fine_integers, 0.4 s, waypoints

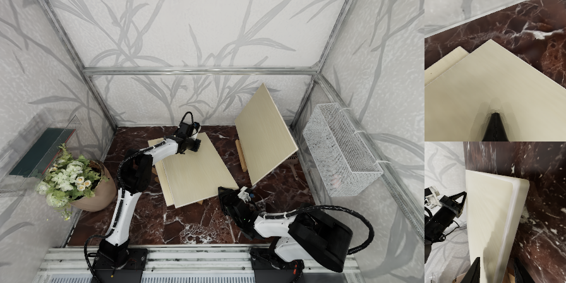R 251 -94 79, 80 38 -47, -44 -16 -88, 36. L 558 39 55, 60 -29 -74, -43 -90 0, 0. Camera -119 -57 880, 64 0 -77, 0 -100 0
25080,-9416,7911,-17769,11750,-6591,3600,55842,3908,5528,27267,-6142,10472,0

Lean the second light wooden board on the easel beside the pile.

26008,-9243,11882,-17616,11687,-6569,3650,55645,4146,5161,27446,-6143,10161,0
